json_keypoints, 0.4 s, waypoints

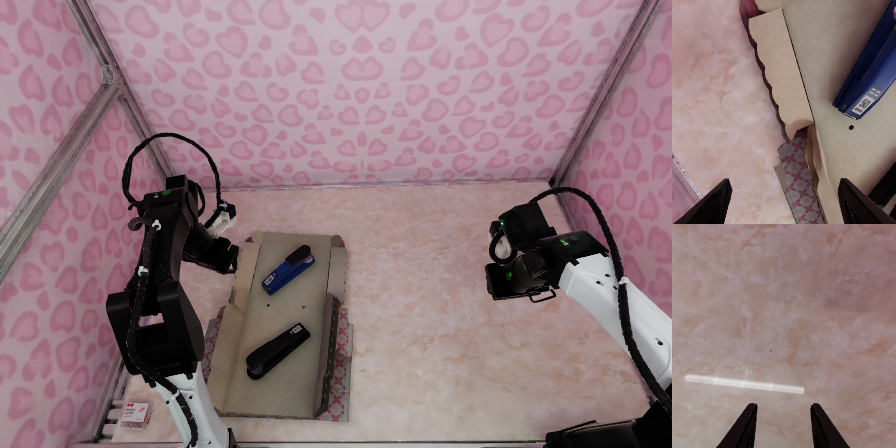R 307 -247 165, 33 2 -94, 9 -100 1, 35. L 412 358 145, 15 -10 -98, -39 -92 3, 74. Camera -100 65 897, 63 2 -78, -3 -100 -5
{"right": {"points": [267.7, -249.4, 278.4, 304.5, -219.6, 164.7, 309.6, -274.5, 165.3]}, "left": {"points": [394.4, 369.3, 263.2, 393.7, 314.2, 146.7, 430.9, 400.9, 143.7]}}

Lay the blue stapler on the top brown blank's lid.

{"right": {"points": [268.5, -249.3, 277.8, 304.7, -218.5, 164.1, 309.9, -274.5, 164.5]}, "left": {"points": [385.1, 381.7, 277.7, 394.7, 326.2, 161.7, 426.5, 415.4, 160.3]}}
